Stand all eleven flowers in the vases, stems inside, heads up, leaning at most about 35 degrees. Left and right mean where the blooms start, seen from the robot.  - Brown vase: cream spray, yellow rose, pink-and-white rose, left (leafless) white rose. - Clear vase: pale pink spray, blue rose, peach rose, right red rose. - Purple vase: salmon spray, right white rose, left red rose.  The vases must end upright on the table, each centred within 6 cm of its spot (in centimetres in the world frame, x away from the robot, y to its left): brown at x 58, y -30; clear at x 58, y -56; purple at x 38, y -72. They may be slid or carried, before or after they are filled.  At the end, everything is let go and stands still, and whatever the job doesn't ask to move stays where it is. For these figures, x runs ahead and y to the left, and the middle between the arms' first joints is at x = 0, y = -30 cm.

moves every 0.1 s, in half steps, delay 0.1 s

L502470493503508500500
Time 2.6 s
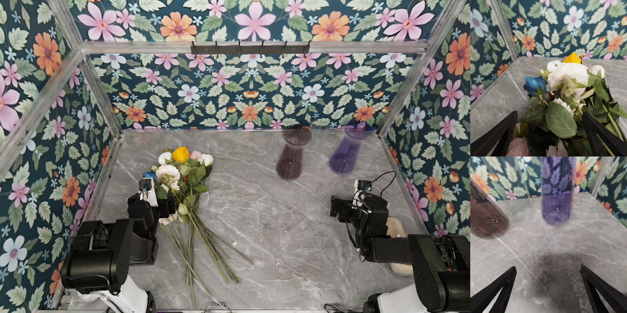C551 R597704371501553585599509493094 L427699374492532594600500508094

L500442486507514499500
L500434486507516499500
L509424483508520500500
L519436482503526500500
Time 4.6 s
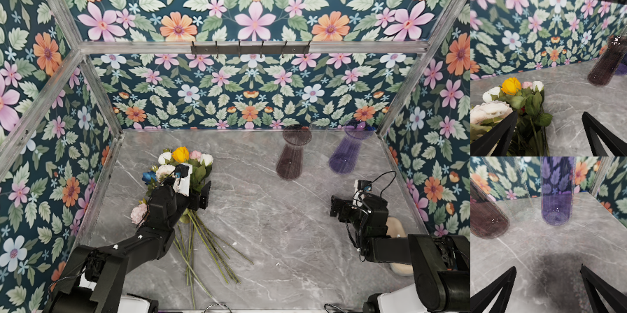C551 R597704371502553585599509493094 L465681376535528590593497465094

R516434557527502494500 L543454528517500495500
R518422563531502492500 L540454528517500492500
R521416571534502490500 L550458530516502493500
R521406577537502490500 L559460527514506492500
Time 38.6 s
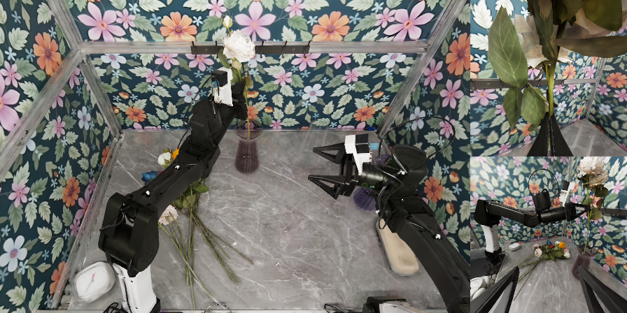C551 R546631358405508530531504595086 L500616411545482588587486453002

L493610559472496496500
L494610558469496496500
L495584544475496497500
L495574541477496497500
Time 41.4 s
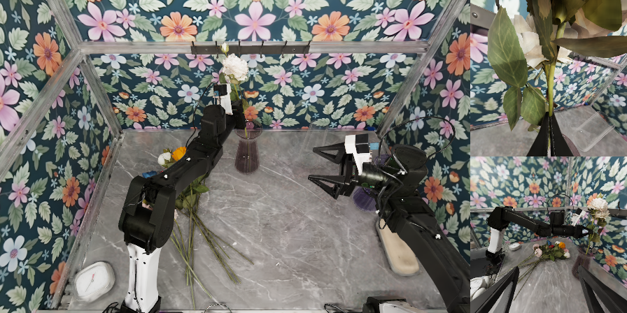C551 R546631358405508530531504595086 L499646426541506591588471462002

L500502500500500503528
L500502500501500501528
L500502500500500500517
hold
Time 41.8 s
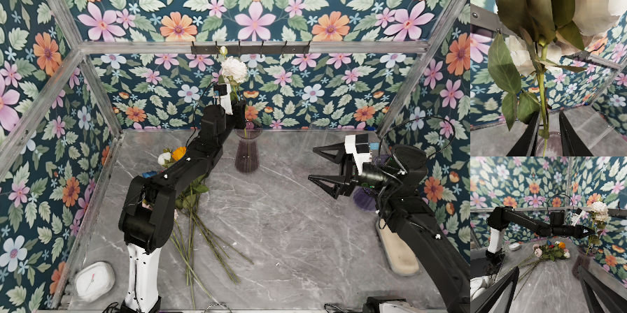C551 R546631358405508530531504595086 L499645426541506591588471462029

hold
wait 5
L489500474
L479496451
L468494426
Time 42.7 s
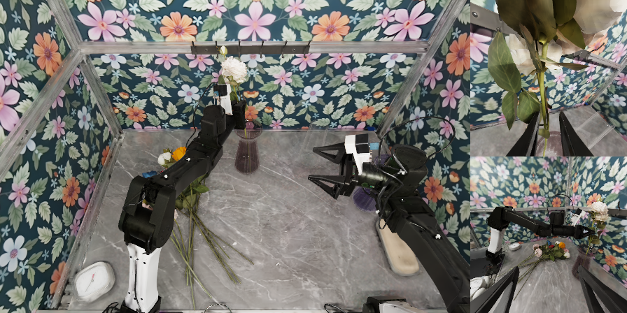C551 R546631358405508530531504595086 L498650425541509591588471463029

L461462413
L458436407510498496500
L457434408507496496500
L454464414493492496500
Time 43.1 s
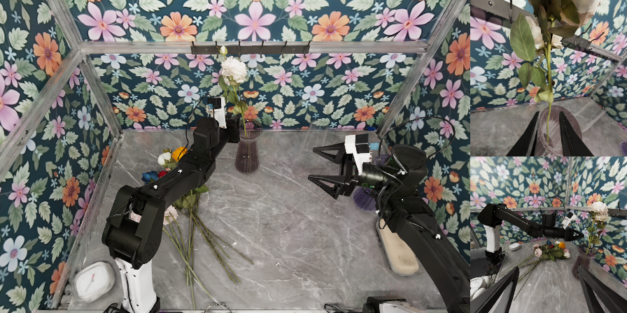C551 R546631358405508530531504595086 L493650414541512590588471464029

L452496421479488498500
L455528432462482500500
L456552439452480502500
L458566444445478503500
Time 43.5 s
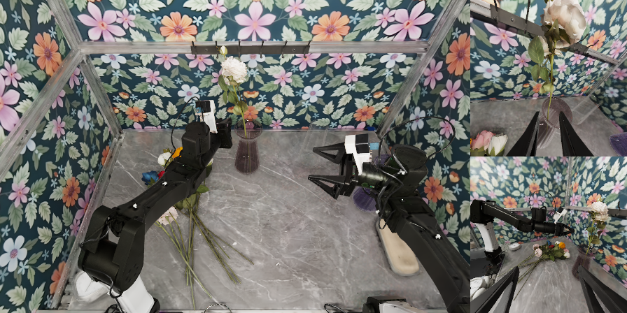C551 R546631358405508530531504595086 L487646404537517591590467470029

L458574444442478506500
L459572440442478506500
L461558438443480504500
L462544437448478503500
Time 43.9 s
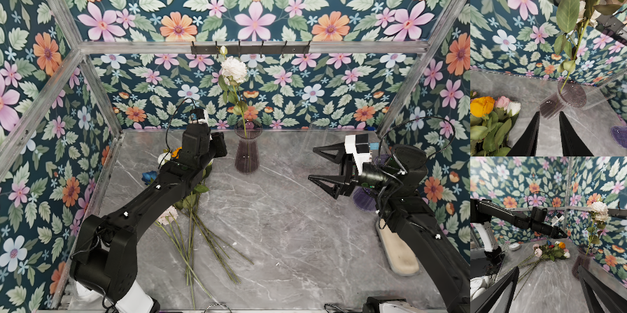C551 R546631358405508530531504595086 L481657398527543586592463490029

L461538435449478502500
L458542432448478503500
L456546431446478504500
L454548431445478506500
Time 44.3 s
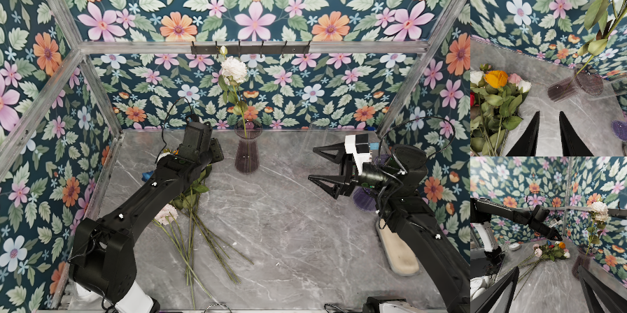C551 R546631358405508530531504595086 L476664391519565574592463509029

L454554431443478504500
L449566432440476507500
L449576429438478507500
L452576427435478507500
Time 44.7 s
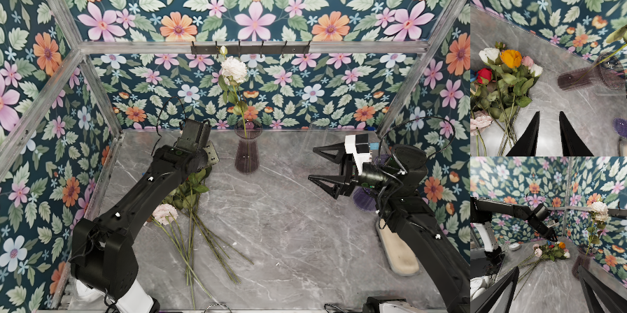C551 R546631358405508530531504595086 L471669385511580559591468526029

L455570424436480505500
L457566423436480505500
L458564418436480505500
L460560420438480504500
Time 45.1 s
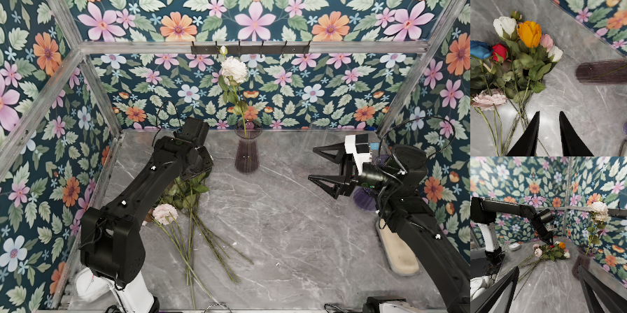C551 R546631358405508530531504595086 L466676380506591541588476541029

L464554421443482504500
L468544426450486503500
L478528436462490503500
L482522443466492502500
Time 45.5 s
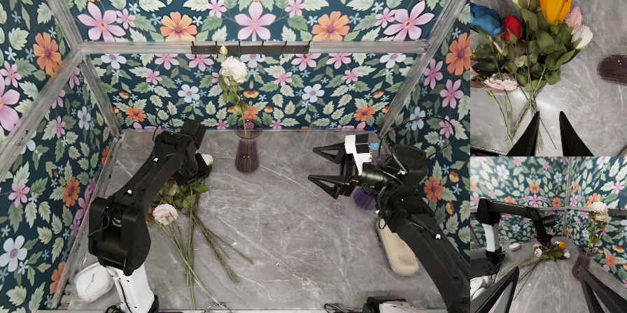C551 R546631358405508530531504595086 L461683375503598521585486552029

L484518449469492502500
L483520450469492505500
L481522449469492505500
L481520449469494505500
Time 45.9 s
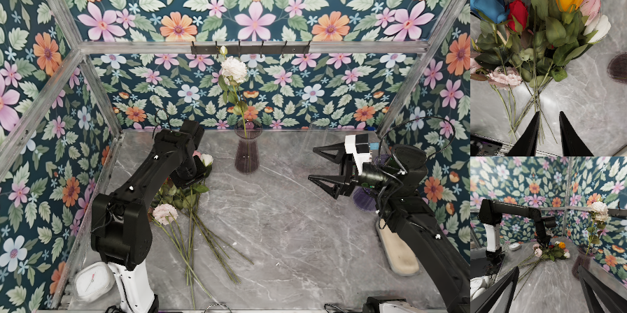C551 R546631358405508530531504595086 L460685372503599513583490555029

L481518449470494503500
L481516451470494503500
L487512454476496504500
L490508457479496504500
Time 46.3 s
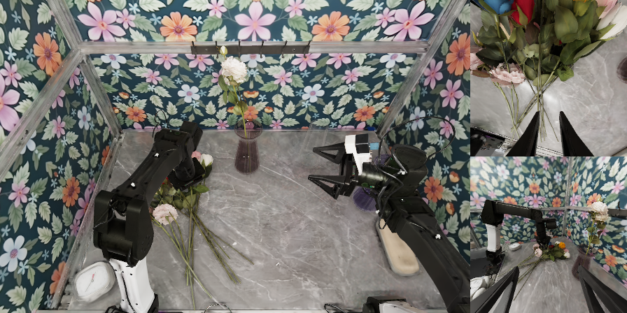C551 R546631358405508530531504595086 L458688371502600507582494557029

L491506459482498504500
L491504459482498504500
L493504460482498504500
L491504459482498504500
L491504464484498504500
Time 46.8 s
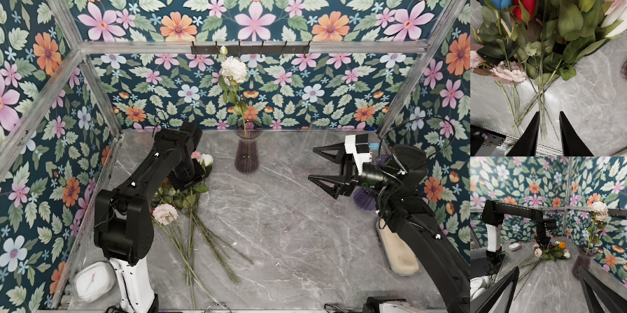C551 R546631358405508530531504595086 L458688369502600504581496558029

L494504473487498504500
L495502480491498503500
L496502487493500501500
L499502493
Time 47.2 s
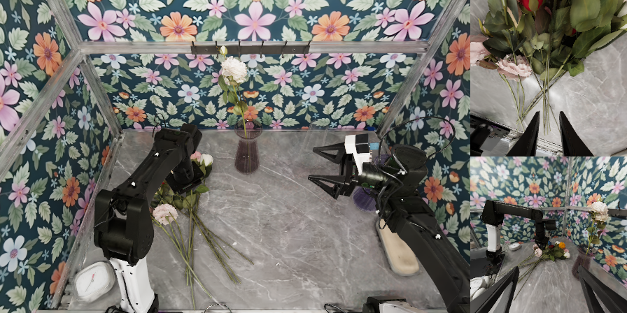C551 R546631358405508530531504595086 L457688366501600499581500559029

hold
hold
hold
hold
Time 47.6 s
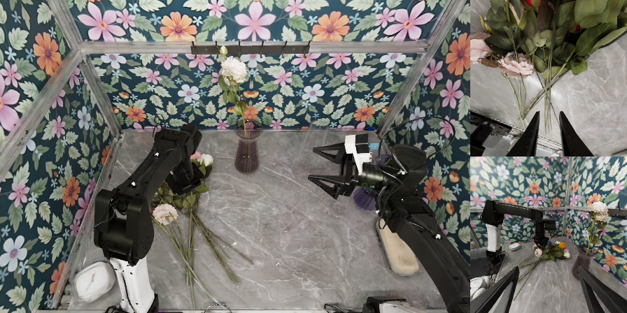C551 R546631358405508530531504595086 L457688365501600498581501559029

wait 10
L513510485503500500494
L528520465503498500494
L540530446503498500489
L548526435504498499490
L548520440509496497493
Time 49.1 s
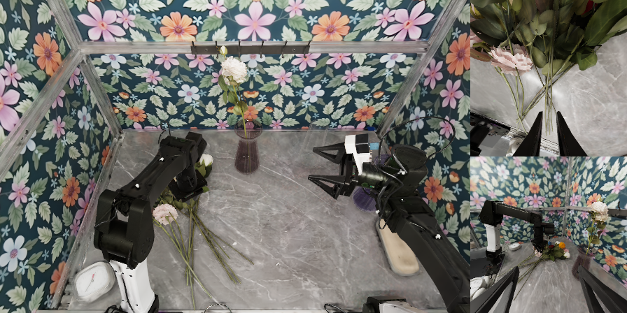C551 R546631358405508530531504595086 L460694360500600495581503558018

L545524446510494499500
L531538463507492499500
L519552476507492499500
L506556492507492499500
